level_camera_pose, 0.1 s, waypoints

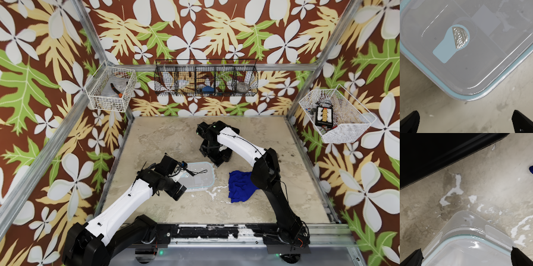R 51 767 429, -5 100 -5, 67 0 -74, 89. L -126 767 293, 21 94 25, 76 0 -65, 92. Camera 864, -1 78 63, 100 1 0
R513692357495600495567500426089 L468692323521594525576500435092

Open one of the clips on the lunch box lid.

R513692357495600494568498426090 L468692323521595524576499435092
